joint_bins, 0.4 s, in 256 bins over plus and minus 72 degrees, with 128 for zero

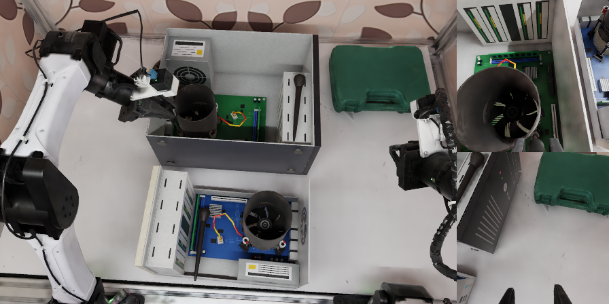R joints -4 55 65 -57 -9 -10, 267 -297 258, 68 12 -72, 17 -99 -1, 29. L joints -7 117 113 -84 48 92, 387 144 201, -5 -73 -68, -99 12 -6, 17. Camera -3 1 857, 41 2 -91, 0 -100 -2

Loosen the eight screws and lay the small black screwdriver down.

128 128 128 128 128 128 80 127 98 83 183 120 68 0
